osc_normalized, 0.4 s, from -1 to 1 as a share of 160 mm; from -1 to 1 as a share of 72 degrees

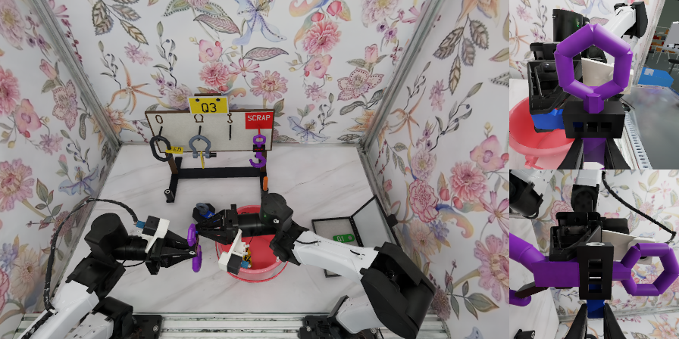R 169 69 295, -13 99 4, 10 -3 99, 15. L 126 90 275, -1 -100 -4, -99 1 10, 20. Camera -130 -55 880, 64 0 -77, 0 -100 1

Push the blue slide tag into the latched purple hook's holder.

[-0.034, 0.001, 0.003, 0.000, 0.000, 0.000, 1.00, 0.000, 0.000, 0.000, 0.000, 0.000, 0.000, 1.00]
